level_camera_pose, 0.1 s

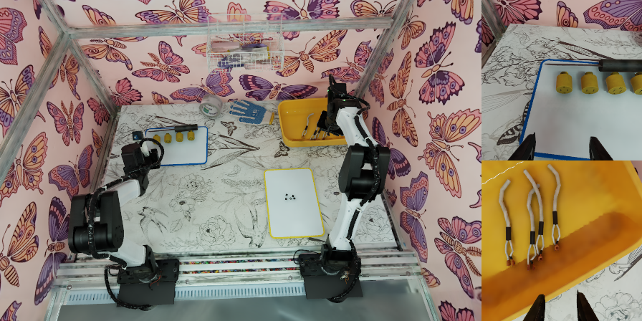R 344 841 642, 20 91 37, 90 -2 -44, 27. L -364 868 558, -10 52 85, 99 0 12, 48. Camera 974, -1 86 51, 100 1 0
R586710410520591537590498456027 L409717389490552585599500512048

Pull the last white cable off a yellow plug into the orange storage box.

R586709411520590538590499456028 L409717389490552585599499512048
